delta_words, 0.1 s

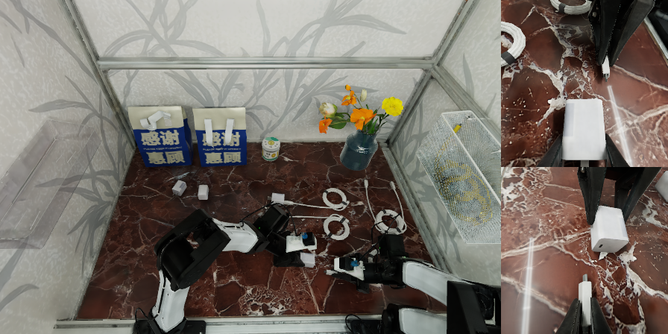R 271 857 276, -77 61 20, 15 -13 98, 11. L 166 852 319, 76 63 -16, -11 -11 -99, 35. Camera 875, 0 77 63, 100 -1 0

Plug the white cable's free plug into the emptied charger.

R left 1 up 6 away 13 tipaway 7 tipleft 1 close 11 L right 4 down 2 near 2 tipnear 4 cw 1 tipright 1 close 35
